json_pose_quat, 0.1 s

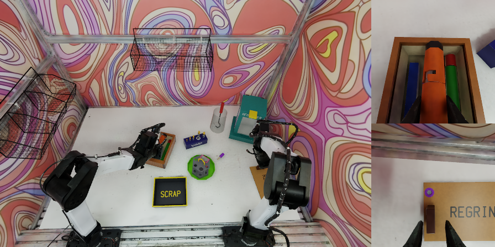R 290 -444 63, 3 -41 -91, -100 -7 0, 30. L 393 78 69, 68 -22 -70, -30 -95 1, 28. Camera -124 -49 874, 64 -2 -77, -3 -100 0
{"right": {"position": [0.290, -0.444, 0.063], "rotation": [0.142, 0.716, -0.666, 0.155], "gripper": 0.030}, "left": {"position": [0.393, 0.078, 0.069], "rotation": [0.063, 0.910, -0.139, 0.384], "gripper": 0.028}}

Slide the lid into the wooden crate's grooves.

{"right": {"position": [0.290, -0.443, 0.063]}, "left": {"position": [0.389, 0.081, 0.047], "rotation": [0.056, 0.916, -0.139, 0.373], "gripper": 0.000}}
